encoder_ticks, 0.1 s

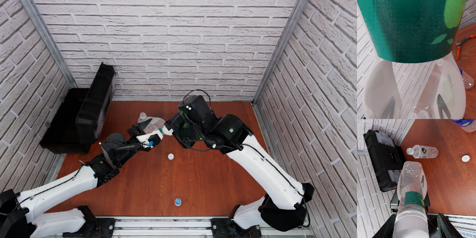R joints 51 81 106 -67 4 84, 241 -37 377, 52 53 -67, -35 -58 -74, 56. L joints -42 67 42 22 -6 51, 309 39 301, 80 -60 -5, -41 -48 -77, 59. Camera -131 -51 893, 63 -1 -78, 0 -100 2
2633,2967,3253,1285,2097,2999,56,1570,2812,2528,2303,1979,2626,59

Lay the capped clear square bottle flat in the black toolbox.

2633,2954,3287,1243,2095,3017,57,1578,2808,2526,2280,1980,2619,47
